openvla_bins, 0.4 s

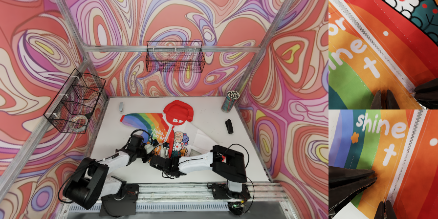R -42 309 844, -38 6 92, 88 32 35, 2. L -69 279 870, 61 24 76, 47 66 -58, 7. Camera 878, 0 -64 -77

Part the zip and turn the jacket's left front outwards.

128 128 128 128 127 128 0 126 125 125 122 145 113 3
